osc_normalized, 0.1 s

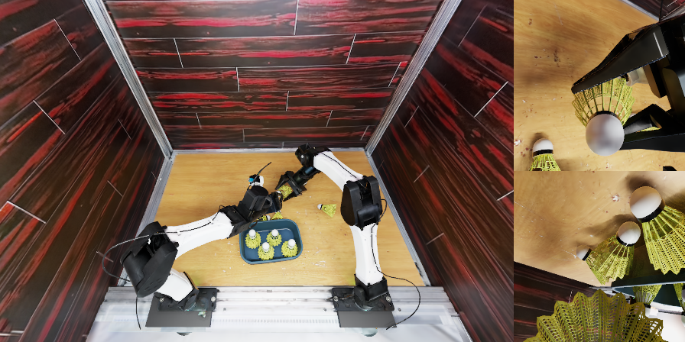R 369 -45 136, -26 69 -68, -82 -53 -22, 54. L 320 -6 175, 67 -53 -52, -14 -78 61, 64. Camera -118 45 884, 63 2 -77, 0 -100 -2

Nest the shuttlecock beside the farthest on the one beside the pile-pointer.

[0.000, 0.000, 0.000, 0.000, 0.000, 0.000, -0.12, 0.010, -0.004, -0.042, 0.018, 0.024, 0.017, -0.32]
